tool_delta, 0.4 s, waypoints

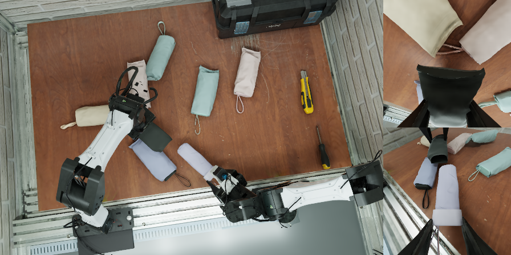R 85 1117 33, -63 60 50, 67 8 74, 52. L -166 1119 207, 0 100 0, 67 0 75, 51. Camera 1193, 1 98 18, 100 -1 0

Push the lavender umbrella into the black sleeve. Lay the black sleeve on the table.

R499502500499500500489 L492527496501499504490
